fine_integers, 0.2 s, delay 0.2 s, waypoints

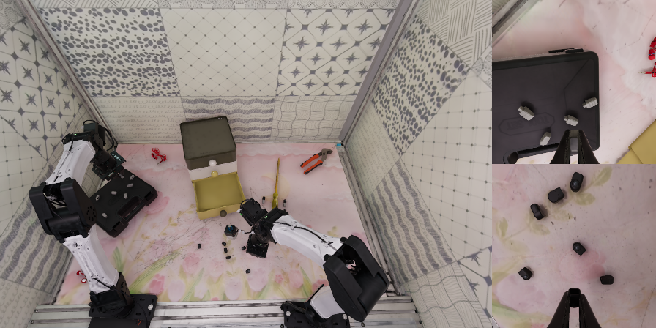R 189 -104 62, 3 19 -98, 97 -23 -1, 11. L 426 431 132, 19 2 -98, 80 -59 14, 9. Camera -91 -79 908, 61 2 -79, 4 -100 1
18867,-10372,6195,-23566,-18628,-2170,1070,42553,43063,13211,27215,13937,2762,884

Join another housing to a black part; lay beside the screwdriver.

24586,-6225,12676,-21204,-12950,-7913,0,42097,33270,18146,24682,7525,8372,0
